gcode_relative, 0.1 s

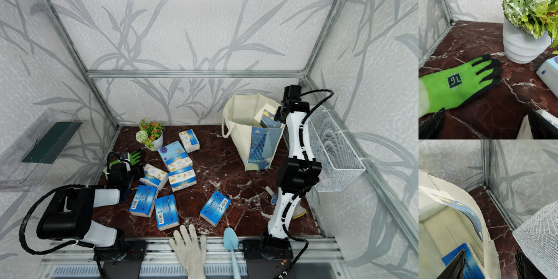R 509 -444 289, 56 -36 -75, -51 -86 3, 57. L 369 339 83, 86 15 -48, 17 -99 0, 95. Camera -124 -60 881, 65 -1 -76, -1 -100 0

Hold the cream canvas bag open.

T1 G91 G1 X0.0 Y0.1 Z-2.9 A0.2 B0.4 C0.1 S54.9
